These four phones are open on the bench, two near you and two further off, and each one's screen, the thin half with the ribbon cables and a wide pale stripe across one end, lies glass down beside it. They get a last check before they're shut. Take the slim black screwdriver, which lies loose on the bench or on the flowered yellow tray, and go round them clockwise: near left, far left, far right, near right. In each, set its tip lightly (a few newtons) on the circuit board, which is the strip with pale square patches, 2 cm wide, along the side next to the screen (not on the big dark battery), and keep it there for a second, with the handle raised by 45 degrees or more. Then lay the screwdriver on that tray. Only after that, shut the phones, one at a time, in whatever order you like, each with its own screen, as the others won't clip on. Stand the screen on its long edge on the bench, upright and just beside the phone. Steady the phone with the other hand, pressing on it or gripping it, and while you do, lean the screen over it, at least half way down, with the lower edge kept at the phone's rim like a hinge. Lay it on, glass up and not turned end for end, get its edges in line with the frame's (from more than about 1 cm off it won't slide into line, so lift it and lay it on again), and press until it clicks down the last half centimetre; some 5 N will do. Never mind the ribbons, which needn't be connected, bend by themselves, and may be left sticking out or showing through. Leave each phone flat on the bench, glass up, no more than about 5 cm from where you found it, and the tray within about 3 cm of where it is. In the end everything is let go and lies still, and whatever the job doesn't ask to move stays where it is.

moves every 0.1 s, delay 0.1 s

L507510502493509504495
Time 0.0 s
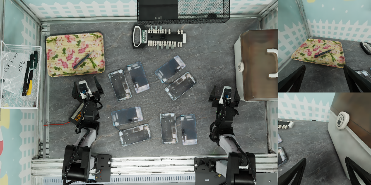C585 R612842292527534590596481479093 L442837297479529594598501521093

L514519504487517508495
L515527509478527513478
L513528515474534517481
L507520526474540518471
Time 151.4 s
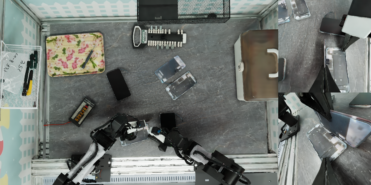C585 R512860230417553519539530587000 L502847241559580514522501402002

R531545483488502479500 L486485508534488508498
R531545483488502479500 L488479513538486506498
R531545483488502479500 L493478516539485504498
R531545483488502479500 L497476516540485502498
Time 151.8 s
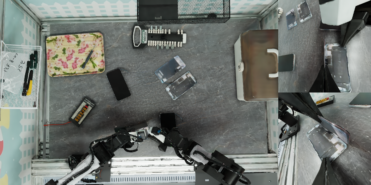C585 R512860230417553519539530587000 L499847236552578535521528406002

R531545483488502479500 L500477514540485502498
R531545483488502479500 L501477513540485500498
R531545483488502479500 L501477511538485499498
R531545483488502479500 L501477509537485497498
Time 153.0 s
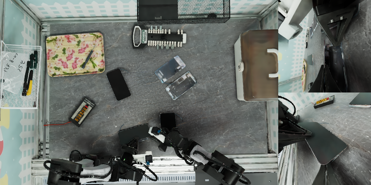C585 R512860230417553519539530587000 L503851226539550577509581442002

R531546483488502479500 L500499501503497498498
R531545483488502479500 L500498502502498498498
R531545483488502479500 L500497502
R531545483488502479500 L500497502
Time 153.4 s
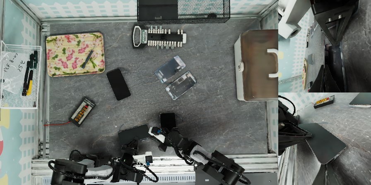C585 R512860230417553519539530587000 L503852226538548579511582444002

R531545483488502479500 L500497502
R531545483488502479500 L500497502
R531545483488502479500 L500497502
R531545483488502479500 L500497501
R531545483488502479500 L501497501
R531545483488502479500 L501497501
R531545483488502479500 L500497501
R531546483488502479500 L501497501
R531545483488502479500 L500498501
R531545483488502479500 L500498501
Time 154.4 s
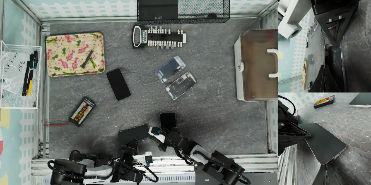C585 R512860230417553519539530587000 L503851226539548578511582444002

R531545483488502479500
R531545483488502479500
R531545483488502479500
R531545483488502479500
R531546483488502479500
R524535486491501484500
R518524490493501488500
R510507494497500495500
R502490498501500501500
R513497491495498496500
R523503485489496491500
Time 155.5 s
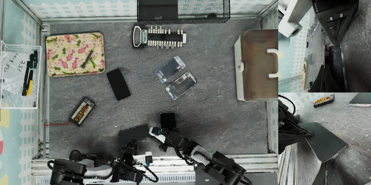C585 R513860229418554519540530587000 L503851226539548578511582444002

R529501494482500487500
R531498501478503484500
R513493518474507482500
R495488528471509481500
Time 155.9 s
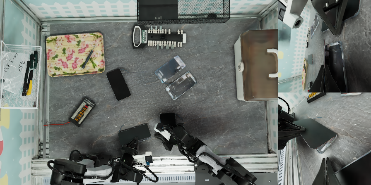C585 R520859233425564515548538579000 L503851226539548578512582444002

R477492526468509480500
R470500517466510478500
R463505502465508478500
R457505493465507478500
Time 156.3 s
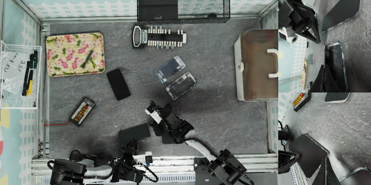C585 R511856248437577506563547562000 L503851226539548579512582444002

R452503490470504482500
R452501492475503485500
R466504490482502489500
R476506488487501492500
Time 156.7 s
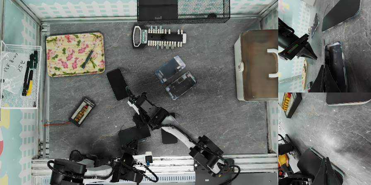C585 R493859252448585489572551547000 L503851226539548579512582444002

R495511480489500492500
R503514478490499493500
R508513477492499494500
R509514476492498494500
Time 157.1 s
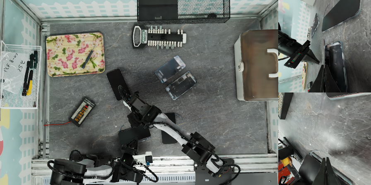C585 R490863250453587484577549541000 L503851226539548579512582444002

R507511479493498495500
R503505483495498497500
R502503486496498498500
R502503486496497498500
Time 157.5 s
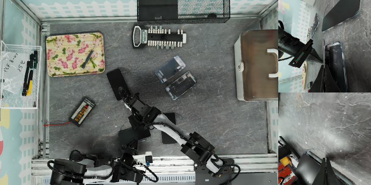C585 R492866247455587482578548540000 L503851226539548579512582444002

R501501487496497499500
R500501488496497499500
R500501489497498499500
R501501492498498499500
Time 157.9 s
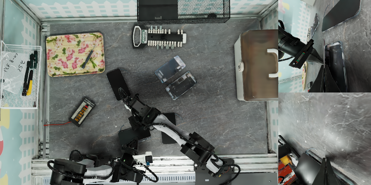C585 R492866246456587480578549539000 L503851226539548579512582444002

R501501496
R502501499
hold
hold
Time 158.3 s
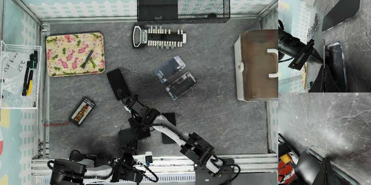C585 R492866243457587477578549539000 L503851226539548579512582444002

hold
hold
L500500500500500500514
L500500500500500500506
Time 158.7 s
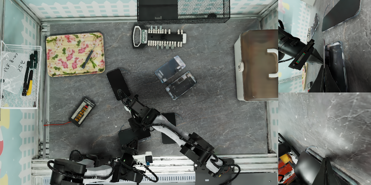C585 R492866243457587477578549540000 L503851226539548579512582444003

hold
hold
hold
hold
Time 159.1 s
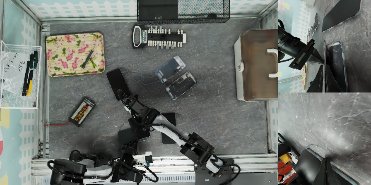C585 R492866243457587477578549540000 L503851226539548579512582444006

hold
L501501500499500500519
L501501500499500500519
L501501499499500500511
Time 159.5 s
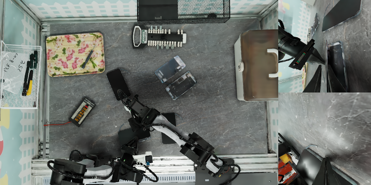C585 R492866243457587477578549540000 L503851226539548579512582444019

hold
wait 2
L501503497498501501500
L501505496496502501500
L504505493490503499500
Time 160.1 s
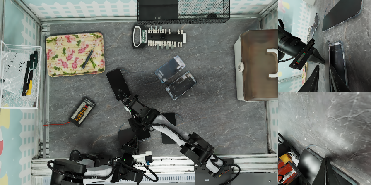C585 R492866243457587477578549540000 L503851226539548579512582444025

L507504491485503496500
L509499491482502492500
L512495492480501490500
L511497492481501491500
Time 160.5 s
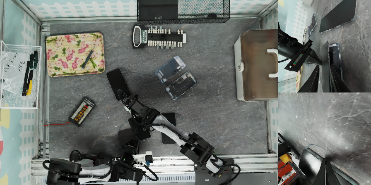C585 R492866243457587477578549540000 L504851225542555572515574435025

L509499491482502493500
L506504490484503495500
L504505489485503496500
L504504490486502497500
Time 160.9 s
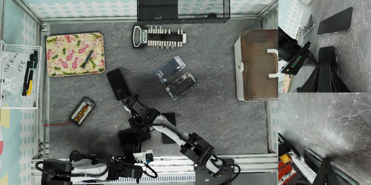C585 R492866243457587477578549540000 L506850223547562563521562424025

L504503490486502497500
L503500493488501497516
L503498494490500496516
R502500498499500499500 L501498495493500498528
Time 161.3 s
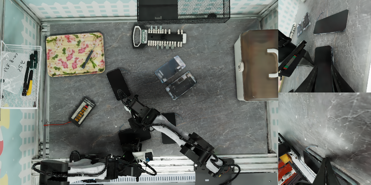C585 R492866243457587477578549540000 L506851222549567556522553418036

R504501497498500498500 L500499495495500500520
R506495499497499496500 L498493494496501503510
R507488501496498495500 L496486493497502505500
R507475510498498497500 L514468494498507493500
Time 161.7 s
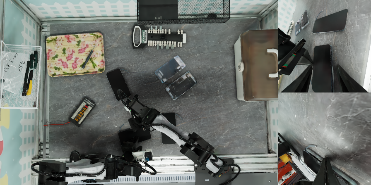C585 R493866243458588476578548540000 L505850222547569555522551417059

R509466519500499500500 L530456495498511483500
R509467521501500502500 L518477511498507483477
R508471518501501502500 L504498526499502486477
R505478508 L487522526499498496460
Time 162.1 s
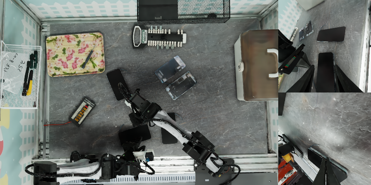C585 R494860250458588477578548540000 L509842224557563552527546415043

R501482502 L481534515498499504463
R500485499 L491526502498503504477
R499485500 L496519497498504504500
R499485500 L501511496499504501500
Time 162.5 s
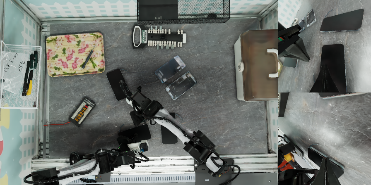C585 R495858251459588477579547540000 L502851230551567554529546416000

R498485501501500503500 L503504497499503500500
R498486501501500503500 L504501497499503499500
R499488500 L504500497499503498500
R499489501 L504500497499503498500
